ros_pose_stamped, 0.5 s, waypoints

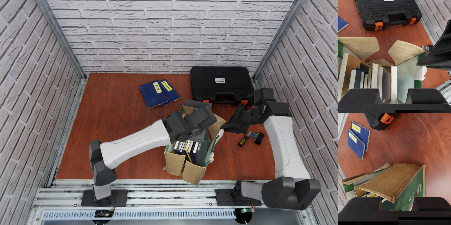R 244 -220 232, 34 45 -83, -47 -68 -56, 11. L 198 -111 245, 49 -43 -76, -37 -89 26, 9. Camera -118 25 928, 54 -1 -84, -1 -100 1
right_pose: {position: {x: 0.2438, y: -0.2204, z: 0.2316}, orientation: {x: -0.911, y: 0.288, z: -0.096, w: 0.279}}
right_gripper: {position: 0.0114}
left_pose: {position: {x: 0.1984, y: -0.1111, z: 0.2447}, orientation: {x: 0.927, y: -0.143, z: 0.293, w: 0.184}}
left_gripper: {position: 0.0088}

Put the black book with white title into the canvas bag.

right_pose: {position: {x: 0.2440, y: -0.2197, z: 0.2316}, orientation: {x: -0.909, y: 0.294, z: -0.094, w: 0.279}}
right_gripper: {position: 0.0000}
left_pose: {position: {x: 0.2064, y: -0.1152, z: 0.2147}, orientation: {x: 0.935, y: -0.148, z: 0.271, w: 0.173}}
left_gripper: {position: 0.0000}
